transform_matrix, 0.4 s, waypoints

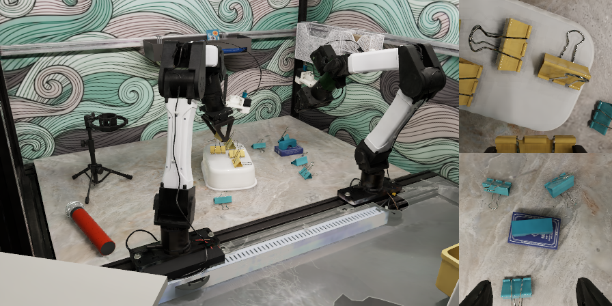R 316 -291 192, 69 2 -73, 4 -100 1, 53. L 288 41 161, 0 -20 -98, -100 0 0, 49. Camera -756 567 603, 81 -43 -39, -47 -88 0
right matrix: 0.726 0.040 0.686 0.316 0.035 -0.999 0.020 -0.291 0.686 0.010 -0.727 0.192; gripper: 0.053
left matrix: 0.002 -1.000 0.000 0.288 -0.979 -0.002 -0.202 0.041 0.202 0.001 -0.979 0.161; gripper: 0.049

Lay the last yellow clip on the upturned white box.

right matrix: 0.726 0.040 0.686 0.316 0.036 -0.999 0.020 -0.291 0.687 0.010 -0.727 0.192
left matrix: -0.083 -0.996 -0.029 0.294 -0.977 0.087 -0.194 0.041 0.196 0.013 -0.981 0.101; gripper: 0.038
